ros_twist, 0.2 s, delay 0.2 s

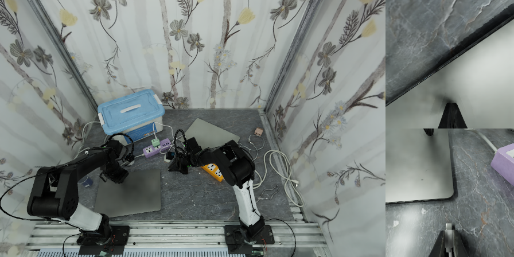R 306 46 13, -9 82 -56, 100 7 -5, 9. L 235 289 26, -4 -1 -100, -49 -87 3, 0. Camera -127 -68 887, 63 0 -78, 0 -100 0

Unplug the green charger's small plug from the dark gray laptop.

right_twist: {linear: {x: -0.043, y: -0.125, z: 0.024}, angular: {x: -0.25, y: -0.10, z: 0.51}}
right_gripper: {position: 0.000}
left_twist: {linear: {x: 0.030, y: -0.004, z: 0.107}, angular: {x: -0.17, y: -0.58, z: 0.08}}
left_gripper: {position: 0.000}
